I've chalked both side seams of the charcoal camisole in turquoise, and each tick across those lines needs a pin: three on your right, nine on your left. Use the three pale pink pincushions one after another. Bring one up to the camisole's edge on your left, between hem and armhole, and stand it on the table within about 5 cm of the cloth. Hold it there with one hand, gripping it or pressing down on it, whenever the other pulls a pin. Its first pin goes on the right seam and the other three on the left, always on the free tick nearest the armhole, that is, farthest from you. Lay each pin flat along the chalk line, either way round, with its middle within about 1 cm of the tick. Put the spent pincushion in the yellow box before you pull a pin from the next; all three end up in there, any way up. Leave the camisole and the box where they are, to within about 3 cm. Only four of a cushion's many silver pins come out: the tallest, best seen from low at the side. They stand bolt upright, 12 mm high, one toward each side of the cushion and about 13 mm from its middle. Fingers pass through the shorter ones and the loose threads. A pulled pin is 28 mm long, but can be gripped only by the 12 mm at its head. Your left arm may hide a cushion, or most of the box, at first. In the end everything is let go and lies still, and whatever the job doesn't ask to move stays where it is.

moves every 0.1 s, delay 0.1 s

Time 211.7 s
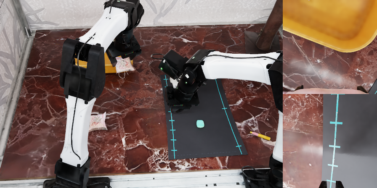C552 R528706392483598506598517511013 L482690435490598518592502540063

L498471558523519499490
L498471561524519499490
L498471563524519499490
L503469553522516497490
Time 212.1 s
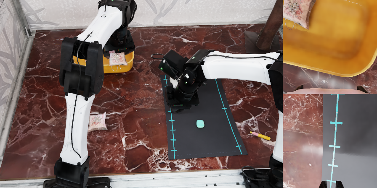C552 R528706392483598506598517511013 L476692445488596526596504527063

L505467549522515497490
L507465547522514497490
L507464548522514497490
L507465547521512497490
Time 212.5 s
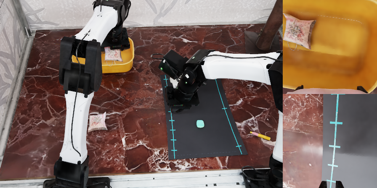C552 R528706392483598506598517511013 L472693452488594531598506518063

L507465543520511496490
L510464538520510495490
L511463536520509495490
L512462535520509495490
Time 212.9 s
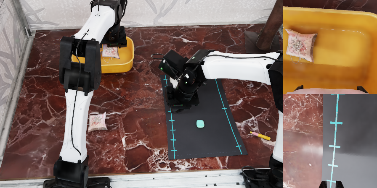C552 R528706392483598506598517511013 L470694457488593535599508513063

L511464535519509495490
L510465535519509495490
L510465535518508495490
L512463533518507494490
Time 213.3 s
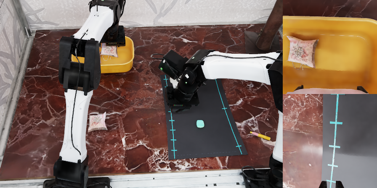C552 R528706392483598506598517511013 L469694459488592537599509510063

L515461531518507494490
L516460528518506493490
L516460528518506493490
L516460528518506493490
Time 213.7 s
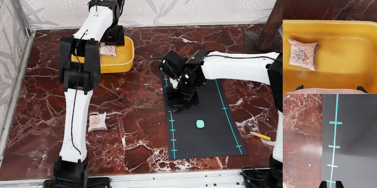C552 R528706392483598506598516511013 L468695461488592537599510508063

L516460527518506493490
L515463525517505493490
L512467520514504495490
L509471515511502496490
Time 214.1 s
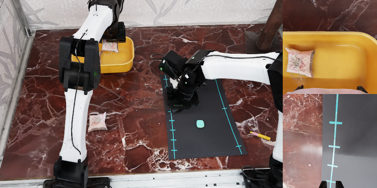C552 R528706392483598506598516511013 L470692465492590543600506505063

L506475510509501497490
L503483505506500498490
L502494501
L501504499
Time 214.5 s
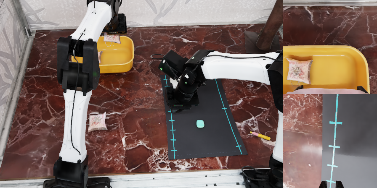C552 R528706392483598506598516511013 L472684468496585553600502504063

L500510498
L499511497497500501490
L499511498497500501490
L499511497497500501490
L499509498
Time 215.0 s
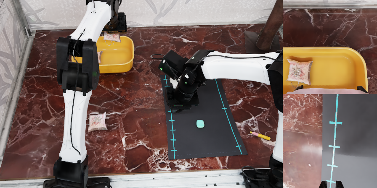C552 R528706392483598506598516511013 L472683468496585553600502504063

L499508498
L499506499
L499506500
L499505500
R501500499502499501500 L499514500497500501490
R502499499504497502500 L499523500496500500490
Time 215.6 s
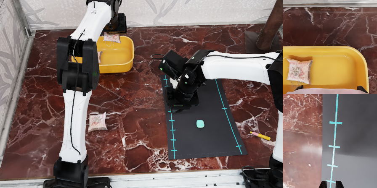C552 R528706392483598506598516511013 L472684468496585552600502504063

R504499498508494503500 L498536501495500500490
R506497496511490504500 L499544502495500500490
R505492497512490505500 L499536504497500499490
R502488499515488507500 L499535506498501499490
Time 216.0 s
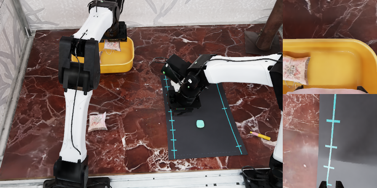C552 R530708391481598508597518515013 L471696467495589546600503504063

R501488500518487508500 L499534508498501498490
R502491500516488506500 L498527509
R502490500518487507500 L497526507499500499490
R501489502520485508500 L496523505499500499490
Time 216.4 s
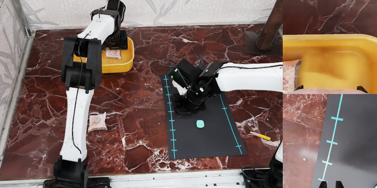C552 R531707390474595518594521527013 L472706467496590542600503503063

R504490500522484509500 L497513505
R501487501523483510500 L497507505
R499486502524482511500 L497502504501500499518
R498485502525482511500 L497500504501500499518
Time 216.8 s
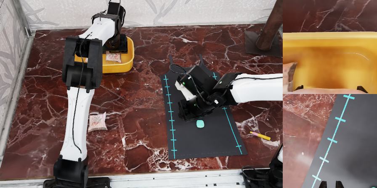C552 R535707388464589528587522544013 L472710467496591541600504503065

R498485502525481512500 L497500503501500499514
R498484502525482512500 L497500503
R497483502525482512500 L497492502
R497482502525481513500 L498484501502500499500
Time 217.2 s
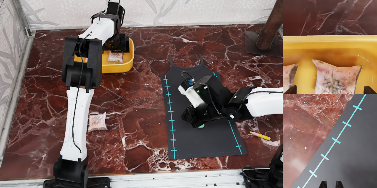C552 R537706386452579537577518562013 L471710468496591542600503503080

R497482502524482513500 L500470499504500500500
R497482502523483512500 L501455499506500500500
R494482501520485511500 L501448498507500500500
R494481500519486511500 L501437492508495499500
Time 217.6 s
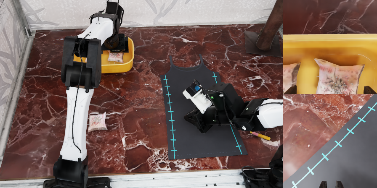C552 R539706386440568542565511575013 L470709467496591542600503503080

R495482499518487511500 L500431486508491497500
R497483499516489510500 L500438484507490497500
R496484499514490509500 L498451474503484496500
R496483499512491508500 L496466464499480495500
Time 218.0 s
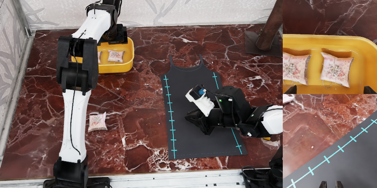C552 R539705385432559543556505582013 L470695465496588547600500509080

R496485498510493507500 L496479455495476494500
R497488498507495505500 L496482452494474493500
R497490498506496505500 L496482453495473493500
R498491499504497504500 L495483453496472493500
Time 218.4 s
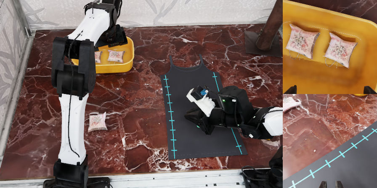C552 R538703385428555543552502585013 L469692454493591540596495529080

R499492499504498504500 L494486453496472493505
R500494499503499503500 L494488454496472493505
R500496499 L494490454495471493500
L495492454495472493500
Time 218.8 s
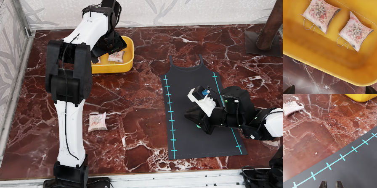C552 R538701385426551543551501586013 L467691440491594532585491552084

L496493453495472493500
L497495452495472493500
L498495453495472492500
L499497453495473492500
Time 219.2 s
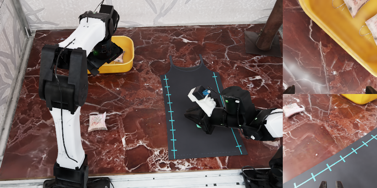C552 R538701385425550543550501586013 L466692429489596524570490570084

L499499453494473491505
L498500453494473491505
L498502454494472491500
L498503454494472491500
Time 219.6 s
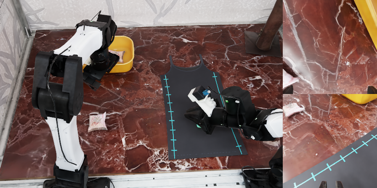C552 R538701385425550543550501586013 L466695415493599515548490587089

L497505455493472491500
L496506456493472491500
L497507459493473492500
L498506463494475493500
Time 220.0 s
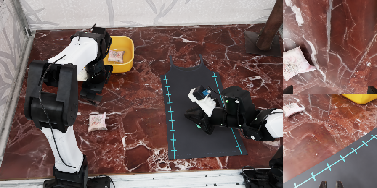C552 R538701385425550543550501586013 L465699402498600507524494597089

L499503470496479494500
L499502475497482495500
L499500479497485496500
L500500482497487496500
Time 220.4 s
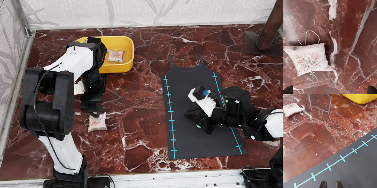C552 R538701385425550543550501586013 L464702394503600502505497600089

L500499484498489497500
L499499484498491497500
L499497486498493498500
L499497487498493498500
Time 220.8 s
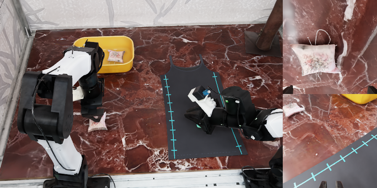C552 R538701385425550543550501586013 L464704391506600501496499600089

L500497486498493498500
L499498484497493498500
L499496486498494499500
L499496489498495500500
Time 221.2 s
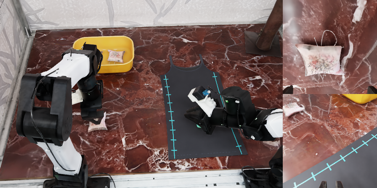C552 R538701385425550543550501586013 L464705389508600501492500600089

L500495491498496500500
L500495491498497500500
L500495491
L500495491
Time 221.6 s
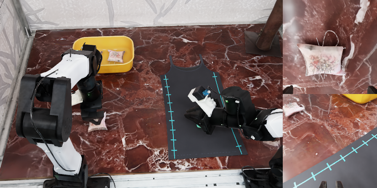C552 R538701385425550543550501586013 L464705389508600501490500600089

L500496491
L500498492
L500499494
L500500496
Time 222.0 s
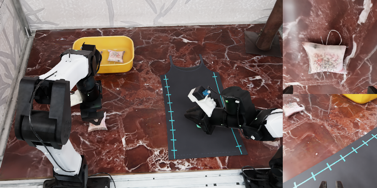C552 R538701385425550543550501586013 L464704388508600500488501599089

L500500498
hold
hold
hold
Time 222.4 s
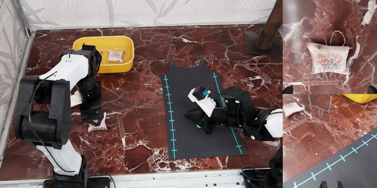C552 R538701385425550543550501586013 L464704387508600499488502599089

L499502500501500497500
L499504500502500495500
L496508500503500489500
L495510502505501485500
L495513503506501481500
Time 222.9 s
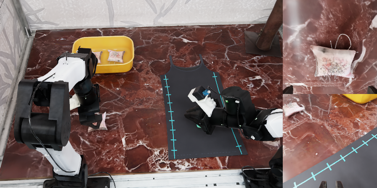C552 R538701385425550543550501586013 L462705385513599498485504599089

L497514504508503478500
L500516507508504480500
L502517509508505484500
L504516509507505489500
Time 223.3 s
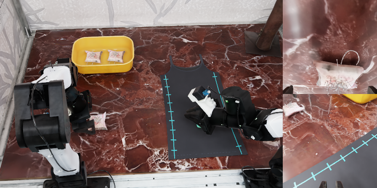C552 R538701385425550543550501586013 L460710383531595501483505598089

L503515509506504493500
L502513509505503496500
L500511509504503498500
L500510507503502498500
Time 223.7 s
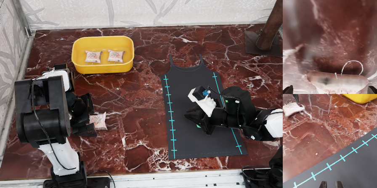C552 R538701385425550543550501586013 L461715383538592503486503599089

L499510506503501499500
L499511505
L499512505
L499509506
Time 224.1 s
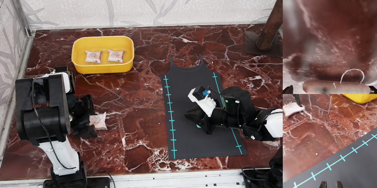C552 R538701385425550543550501586013 L461717384538592504487501599089

L499506506
L499504505
L499504504
L499504503
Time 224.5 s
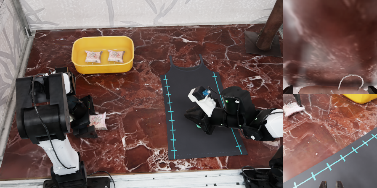C552 R538701385425550543550501586013 L461718384538592505487501599089

L499503503
L499502502
hold
hold
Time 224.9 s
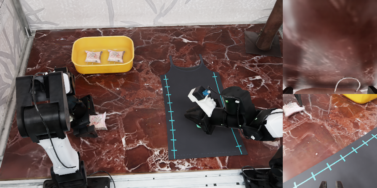C552 R538701385425550543550501586013 L461719385539592506487500599089

hold
hold
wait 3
L499501499499501501460
L499501499499501501460
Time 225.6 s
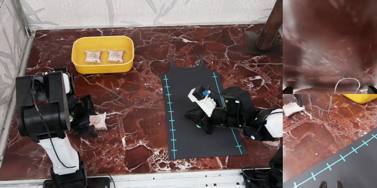C552 R538701385425550543550501586013 L461719385540591506487499599079

L499500499499500501472
L499500499499500501482
L499499498499500501482
L499499498499500501482
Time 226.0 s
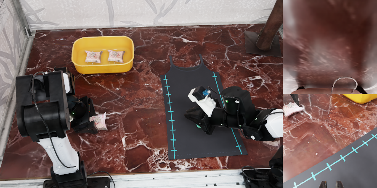C552 R538701385425550543550501586013 L461719386541591506487499599060

L499490499
L499482499
L503468500499501501490
L507455504501502500490
L508459505502502500490
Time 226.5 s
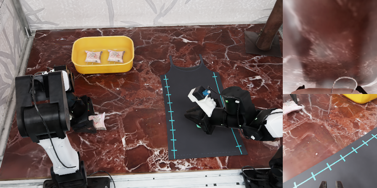C552 R538701385425550543550501586013 L460715385539592503487502599060

L521470505501506500490
L533482505499508500490
L540486509499510499490
L540490515500509499490
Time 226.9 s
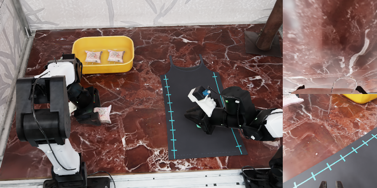C552 R538701385425550543550501586013 L467708387538593501498500600060

L540493517500508500490
L542494518501508500490
L531493515502505499490
R497500502 L530493517503505499490
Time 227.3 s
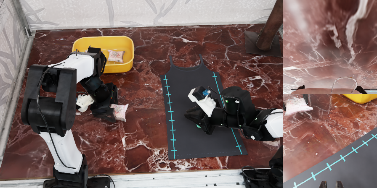C552 R538701385425550543550501586013 L480708390537593493512503599060

R495500503 L533493518502506499490
R492499505 L542493521502509499490
R493498506 L534493516502506499490
R486494510502500503500 L532493515502506499490
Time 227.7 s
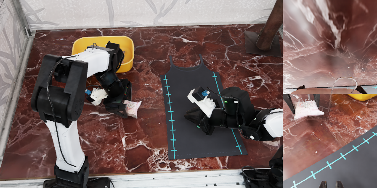C552 R538703385426552542550501586013 L491708395535593490523502597060

R480491514503500505500 L534494515501506499490
R476491516504500505500 L540495518501508499490
R470491518504500507500 L538502513501508499490
R467491520505499508500 L530508509500507499490
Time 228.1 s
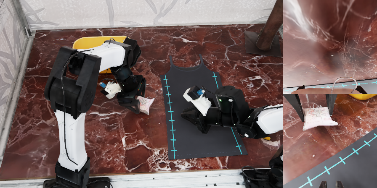C552 R536704388426552543551501586013 L500709399534593488531501595060

R473490517504500507500 L518505506500503499490
R476493515505500508500 L511505506
R478495512505500508500 L507503506503500498490
R480500510504500506500 L506503506503500497490
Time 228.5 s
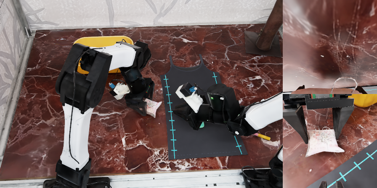C552 R529705392424548544550500586013 L506714400532593484537503593060

R482500509503500506500 L505506504
R483496509504500507500 L504507501
R484496509503500506500 L504506500
R486498507503500505500 L504504501
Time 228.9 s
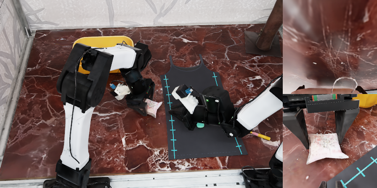C552 R526709394423546545550500586013 L507716401533593485537502593060

R487496506503500505500 L504504501
R488498505502499505500 L504505501
R489498504502499504500 L503507500
R490497504501500504500 L503504500
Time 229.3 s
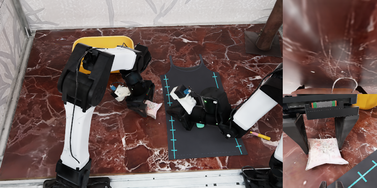C552 R524710395423544545551500586013 L507718401533593485537502593060

R492496503501500503500 L503502500
R492496503501500503500 L503502499
R493497502 L503502499
R493497502 L502502498
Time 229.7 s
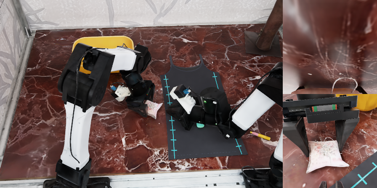C552 R524710396422543546551500586013 L507719401533593486537501593060

R494498501 L502502498
R496498500 L501502498
L500501498
L499501498
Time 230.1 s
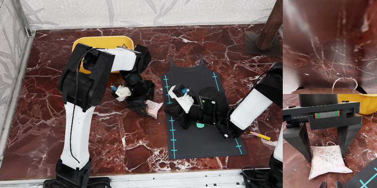C552 R522709396421541546550500586013 L508719402534593487537500593060

L499501498
L499501498
L499501498
L499502498
R496502502 L499501498
R492503504 L499501498
R489503505 L499501498
R490502505 L499501498
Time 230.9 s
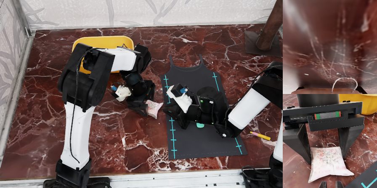C552 R520710397421541546550500586013 L508719402535593487537500593060

R492501504 L499501498
R495501503 L499501498
R495502503 L499501498
R494503503 L499501498
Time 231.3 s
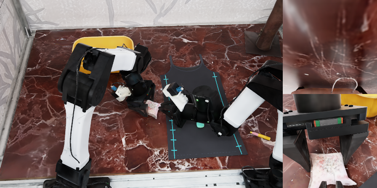C552 R517710398421541546550500586013 L508719402535593487537500593060

R493503503 L499501498
R496503502 L499501498
R499503500 L499501498
R501504499 L499501498
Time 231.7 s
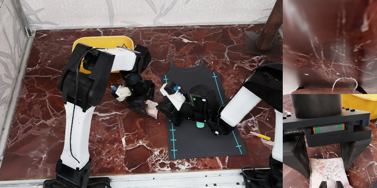C552 R515710400421540546550500586013 L508719402535593487537500593060

R502504499 L499501498
R501504499 L499501498
R501504499 L499501498
R501503499 L499501498
R501503499 L499501498
R501502499 L499501498
L499501498
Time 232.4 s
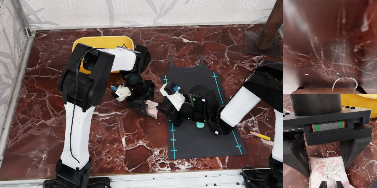C552 R515710399421541546550500586013 L508719402535593487537500593060

L499501498
L499501498
L499501498
L499501498
R497501502 L499501498
R494501503 L499501498
R492502505 L499501498
